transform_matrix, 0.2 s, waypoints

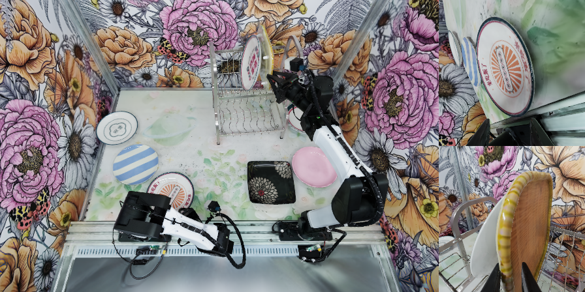R 447 -159 387, 79 62 -1, 62 -79 1, 21. L 52 154 83, 61 47 -64, -51 -39 -76, 39. Camera -153 30 951, 50 -1 -87, -1 -100 1
right matrix: 0.002 0.618 0.787 0.447 0.012 -0.787 0.617 -0.159 1.000 0.008 -0.009 0.387; gripper: 0.021
left matrix: 0.609 -0.511 0.606 0.052 -0.793 -0.392 0.466 0.154 -0.001 -0.765 -0.644 0.083; gripper: 0.039

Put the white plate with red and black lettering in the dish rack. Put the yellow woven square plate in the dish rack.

right matrix: 0.011 0.615 0.789 0.446 0.012 -0.789 0.614 -0.161 1.000 0.003 -0.016 0.384
left matrix: 0.606 -0.515 0.606 0.052 -0.796 -0.393 0.461 0.153 0.000 -0.762 -0.648 0.081; gripper: 0.040
